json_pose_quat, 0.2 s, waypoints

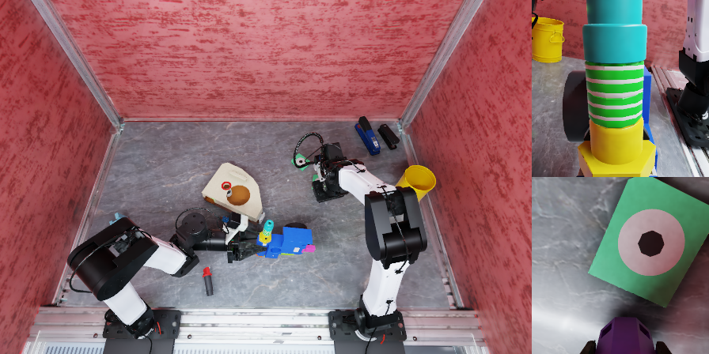R 394 -223 29, 22 7 -97, 27 -96 0, 31. L 191 -20 139, -1 -100 -7, -98 -1 19, 36. Camera -83 -38 924, 52 1 -85, 1 -100 -1
{"right": {"position": [0.394, -0.223, 0.029], "rotation": [0.018, -0.984, -0.136, -0.117], "gripper": 0.031}, "left": {"position": [0.191, -0.020, 0.139], "rotation": [0.528, 0.563, -0.467, 0.432], "gripper": 0.036}}

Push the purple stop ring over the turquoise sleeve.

{"right": {"position": [0.390, -0.210, 0.102], "rotation": [0.029, -0.980, -0.152, -0.125], "gripper": 0.000}, "left": {"rotation": [0.528, 0.564, -0.467, 0.431], "gripper": 0.000}}
